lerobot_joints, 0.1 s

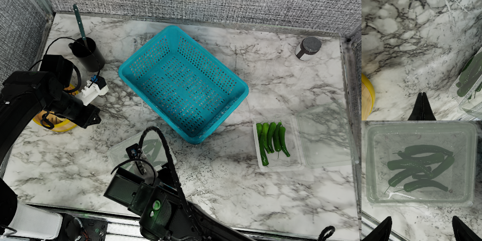R joints 71 108 84 -48 12 35, 167 84 96, 29 22 -93, 57 -82 -2, 79. L joints 4 104 74 -62 17 28, 324 281 71, 0 -29 -96, -40 -88 27, 0. Camera 148 -3 756, 28 3 -96, 11 -99 0
{"right_j1.pos": 70.9, "right_j2.pos": 107.8, "right_j3.pos": 83.7, "right_j4.pos": -48.1, "right_j5.pos": 11.6, "right_j6.pos": 35.2, "right_grip.pos": 85, "left_j1.pos": 4.1, "left_j2.pos": 104.2, "left_j3.pos": 74.4, "left_j4.pos": -61.8, "left_j5.pos": 16.9, "left_j6.pos": 27.8, "left_grip.pos": 0}

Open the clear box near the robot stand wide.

{"right_j1.pos": 70.8, "right_j2.pos": 109.0, "right_j3.pos": 84.1, "right_j4.pos": -48.4, "right_j5.pos": 11.4, "right_j6.pos": 35.0, "right_grip.pos": 86, "left_j1.pos": 4.2, "left_j2.pos": 104.2, "left_j3.pos": 74.4, "left_j4.pos": -61.9, "left_j5.pos": 16.9, "left_j6.pos": 27.8, "left_grip.pos": 0}
